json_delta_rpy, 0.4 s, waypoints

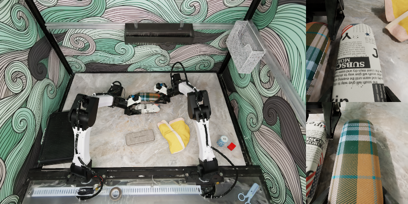R 488 -67 23, 0 86 -52, 100 -1 -2, 60. L 401 45 28, 0 -85 -52, -100 -1 1, 60. Camera -162 -30 933, 56 -1 -83, -2 -100 1

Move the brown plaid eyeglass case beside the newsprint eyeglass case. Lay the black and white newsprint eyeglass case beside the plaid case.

{"right": {"position": {"x": -1.5, "y": 0.7, "z": 7.7}, "rotation": {"roll": 0.6, "pitch": -0.7, "yaw": 0.6}, "grip": 0.54}, "left": {"position": {"x": -2.0, "y": -2.0, "z": 0.0}, "rotation": {"roll": -0.9, "pitch": -0.1, "yaw": -0.5}, "grip": 0.53}}
